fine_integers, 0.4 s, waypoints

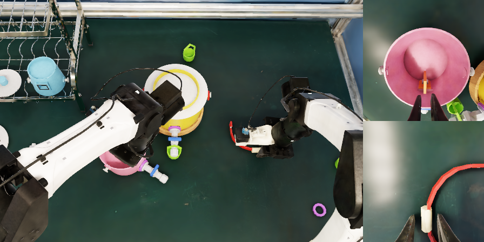R 315 -258 17, -1 31 -95, 100 2 0, 31. L 286 76 104, 11 17 -98, 84 -55 0, 13. Camera -4 4 866, 43 -6 -90, -3 -100 5
31549,-25813,1708,-20324,-20694,-3213,3108,28627,7588,10408,-26661,-14387,-2736,1319

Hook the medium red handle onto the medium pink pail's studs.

31466,-25922,3495,-20329,-20699,-3206,0,28627,7591,10400,-26658,-14386,-2736,1276
